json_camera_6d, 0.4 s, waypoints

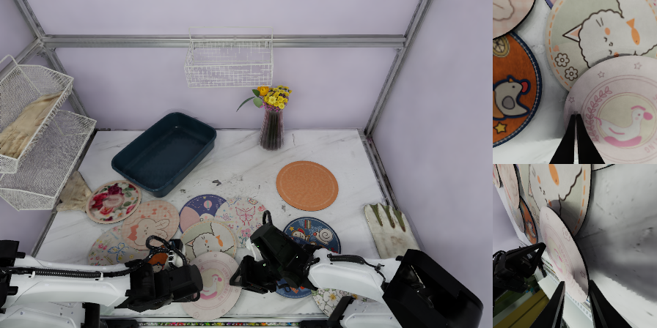R -21 313 753, -67 50 55, 74 47 48, 30. L -169 326 778, 13 28 95, 99 -6 -12, 0. Camera 824, 0 -64 -76
{"right": {"position": [-0.021, 0.313, 0.753], "rotation": [0.020, -0.731, 0.682, 0.740, 0.469, 0.482], "gripper": 0.030}, "left": {"position": [-0.169, 0.326, 0.778], "rotation": [-0.028, -0.958, 0.285, 0.991, -0.064, -0.118], "gripper": 0.000}}

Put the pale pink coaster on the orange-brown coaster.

{"right": {"position": [-0.049, 0.280, 0.726], "rotation": [0.002, -0.767, 0.642, 0.492, 0.560, 0.667], "gripper": 0.022}, "left": {"position": [-0.168, 0.324, 0.773], "rotation": [-0.033, -0.953, 0.301, 0.989, -0.075, -0.129], "gripper": 0.000}}
